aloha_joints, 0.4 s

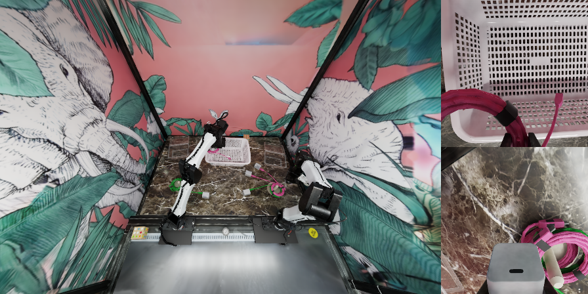R joints -22 85 63 -64 3 95, 241 -409 116, 4 -6 -100, -88 47 -6, 34. L joints -29 134 150 -87 -7 -26, 442 66 218, 34 -7 -94, -7 -100 5, 15. Camera -119 63 900, 63 -1 -77, 0 -100 2
[-0.509, 2.340, 2.618, -1.512, -0.118, -0.449, 0.15, -0.383, 1.483, 1.093, -1.119, 0.045, 1.664, 0.36]

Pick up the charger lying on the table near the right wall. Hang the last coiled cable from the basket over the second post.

[-0.462, 2.110, 2.454, -1.588, -0.150, -0.509, 0.00, -0.297, 1.388, 1.047, -1.084, 0.109, 1.490, 0.19]
